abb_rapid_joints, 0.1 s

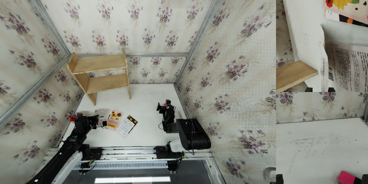R joints 1 89 12 64 6 3, 363 -317 113, 97 -9 -22, -10 -99 -3, 90. L joints -5 38 10 -5 1 90, 256 276 90, 83 -10 -55, -55 6 -84, 16. Camera -61 -62 796, 64 -2 -76, -2 -100 1
T_ROB_R: MoveAbsJ [1.3,88.8,11.9,63.8,6.3,3.0], vmax, fine, tool0;
T_ROB_R: g_MoveTo 89.6;
T_ROB_L: MoveAbsJ [-5.4,38.0,9.6,-5.3,1.2,90.1], vmax, fine, tool0;
T_ROB_L: g_MoveTo 15.9;

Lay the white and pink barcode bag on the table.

T_ROB_L: MoveAbsJ [-5.3,38.9,9.1,-2.7,0.5,90.4], vmax, fine, tool0;
T_ROB_L: g_MoveTo 59.0;
